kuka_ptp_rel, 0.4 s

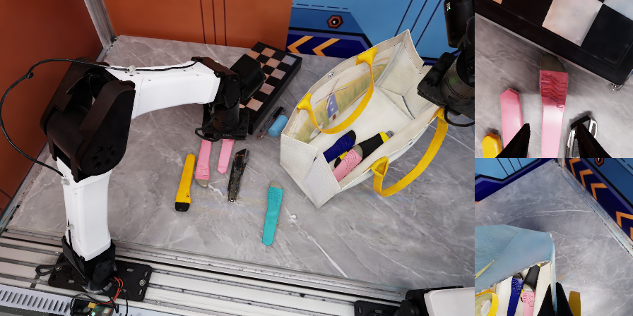R joints 13 82 92 -71 24 42, 332 -299 282, 54 -31 -79, -56 -83 -5, 4. L joints -32 113 84 -49 -9 -36, 363 105 57, 26 3 -96, 8 -100 -1, 49. Camera -120 3 687, 55 9 -83, 16 -99 0

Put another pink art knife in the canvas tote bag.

R: GRIP(0.0)
L: GRIP(49.4)
